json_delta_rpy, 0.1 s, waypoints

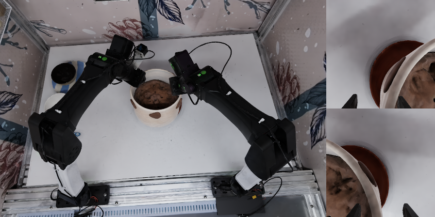R 388 -102 154, 44 11 -89, 16 -99 -5, 48. L 439 61 151, 32 -34 -89, -63 -77 6, 48. Camera 27 -23 840, 36 -1 -93, -6 -100 -1

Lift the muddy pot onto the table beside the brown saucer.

{"right": {"position": {"x": 3.5, "y": 2.0, "z": -4.2}, "rotation": {"roll": -0.2, "pitch": -0.2, "yaw": -0.2}, "grip": 0.00}, "left": {"position": {"x": -2.0, "y": 0.1, "z": 2.0}, "rotation": {"roll": 0.4, "pitch": -0.6, "yaw": 0.5}, "grip": 0.00}}
